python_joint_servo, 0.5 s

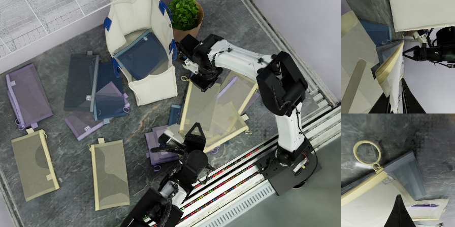R joints 16 121 88 -64 1 -1, 354 -210 25, -11 -4 -99, 27 -96 1, 0. L joints -68 112 37 52 -24 -98, 230 -90 56, 67 -63 -38, 28 -26 92, 18. Camera 102 87 1010, 22 -13 -97, -51 -86 0
right.servo_j([0.271, 2.109, 1.537, -1.120, 0.010, -0.020])
right.gripper.move(0.000)
left.servo_j([-1.186, 1.954, 0.653, 0.900, -0.417, -1.710])
left.gripper.move(0.018)

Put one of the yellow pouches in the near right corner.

right.servo_j([0.272, 2.142, 1.546, -1.121, -0.003, -0.022])
left.servo_j([-1.183, 1.951, 0.635, 0.967, -0.410, -1.685])
left.gripper.move(0.000)
